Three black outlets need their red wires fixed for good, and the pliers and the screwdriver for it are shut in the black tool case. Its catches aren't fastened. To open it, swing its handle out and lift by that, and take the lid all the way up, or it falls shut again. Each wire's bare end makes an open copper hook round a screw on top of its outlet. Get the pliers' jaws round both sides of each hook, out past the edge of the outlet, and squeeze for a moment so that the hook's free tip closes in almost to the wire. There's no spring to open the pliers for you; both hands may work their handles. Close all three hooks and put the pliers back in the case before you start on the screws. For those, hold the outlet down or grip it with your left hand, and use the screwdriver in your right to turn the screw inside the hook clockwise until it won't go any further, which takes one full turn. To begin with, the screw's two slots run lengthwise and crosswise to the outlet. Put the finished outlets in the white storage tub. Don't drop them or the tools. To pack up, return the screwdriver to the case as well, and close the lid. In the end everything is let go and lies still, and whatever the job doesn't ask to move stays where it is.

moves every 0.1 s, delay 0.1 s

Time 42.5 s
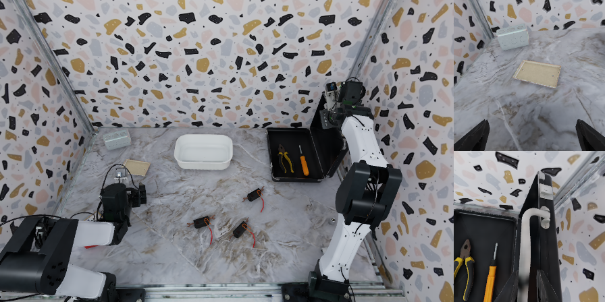C548 R606650428519567572596473499017 L414692377478541589598511519094

R497504491494493513500
R494503493495494510506
R493503493496494508500
R493503493496494507500
R492502494496495506500
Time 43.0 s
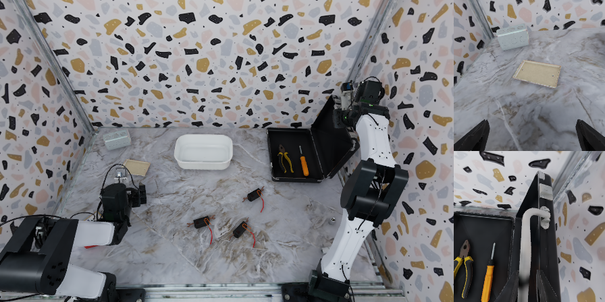C548 R613650428513569572599483499017 L414692377478541589598511519094

R492501496496495504500
R494502496497496503500
R497502496497497502500
R499501497498498501500
R499501497498498501500
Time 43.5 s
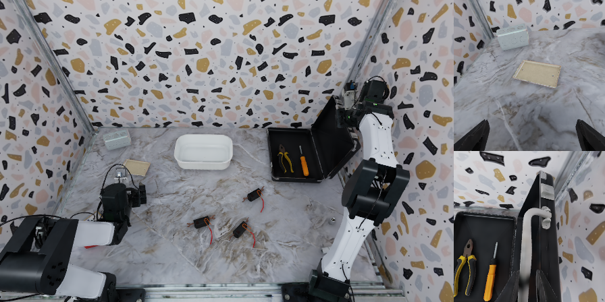C548 R614650428510570571599487500016 L414692377478541589598511519094

R497501497498498500500
R496500497498497500500
R495500497498497500500
R495500497498497500500
R494500497498497500500
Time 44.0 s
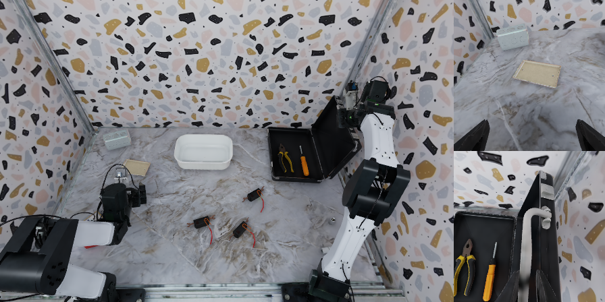C548 R615650428510570571599487499016 L414692377478541589598511519094

R494500497498497500500
R495500497498497500500
R495500497498498499500
R496500498
R497500498
